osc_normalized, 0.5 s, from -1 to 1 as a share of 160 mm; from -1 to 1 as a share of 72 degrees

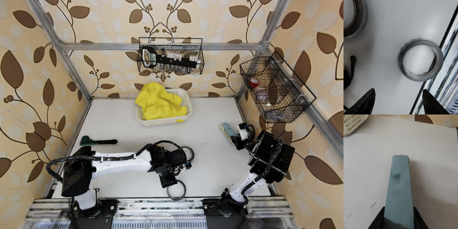R 362 -437 52, 79 29 -54, 34 -94 -1, 33. L 119 -44 90, 5 -17 -98, -96 -26 0, 65. Camera -125 -55 859, 63 0 -77, -1 -100 0

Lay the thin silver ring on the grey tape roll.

[0.004, 0.000, 0.066, 0.000, -0.002, 0.001, -0.69, 0.026, -0.145, -0.398, -0.005, -0.002, 0.002, 0.04]
